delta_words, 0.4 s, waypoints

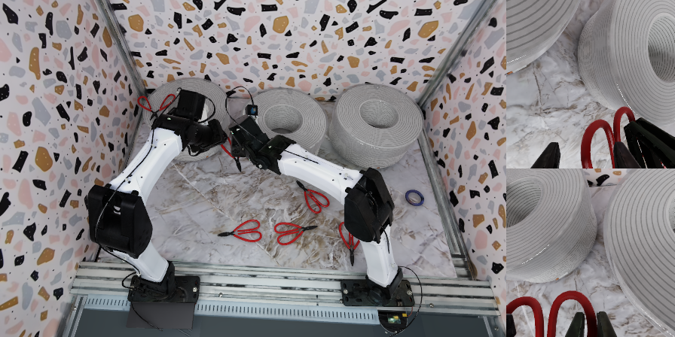R -32 743 561, -26 65 72, 96 24 14, 9. L -105 725 552, 37 80 48, 88 -47 10, 41. Camera 931, 0 85 52, 100 0 0

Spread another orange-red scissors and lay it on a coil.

R close 9 L right 1 down 5 away 2 tipaway 0 open 1
